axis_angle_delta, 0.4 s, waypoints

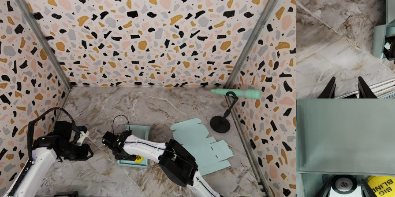R 236 91 16, 17 1 -99, -4 -100 -2, 47. L 201 268 117, 20 -29 -94, -7 -96 28, 34. Camera -74 -29 859, 65 2 -76, 2 -100 -1

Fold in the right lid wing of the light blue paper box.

right position: 0.4 -1.8 5.8; rotation: -0.90 0.39 -0.20 1.8; gripper: 4.7
left position: 0.0 0.0 0.0; rotation: -0.52 0.74 -0.43 0.1; gripper: 3.4
